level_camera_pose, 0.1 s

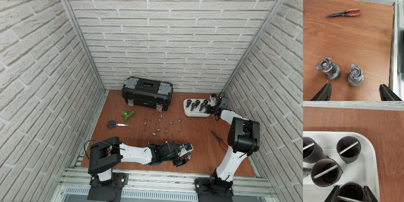R 454 787 584, 3 71 70, 100 0 -4, 36. L 193 763 226, 80 56 21, 25 1 -97, 63. Camera 870, -1 77 64, 100 1 0
R614697396503571570600500496036 L548691306580556521525501403063

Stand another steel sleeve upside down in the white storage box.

R614699395502573569600501497000 L548691306580557520525500403062
